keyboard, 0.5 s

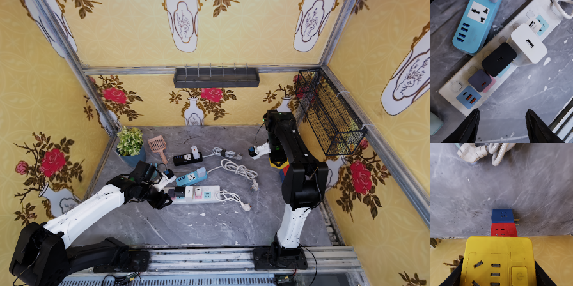R 268 697 497, 26 96 3, 3 -3 100, 59. L -220 775 351, 39 89 22, 71 -15 -69, 54. Camera 882, -1 76 65, 100 1 0

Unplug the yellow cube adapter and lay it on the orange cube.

R> d50 f2 w12 l11 x41 L> f6 w15 i3 e14 l1 x1
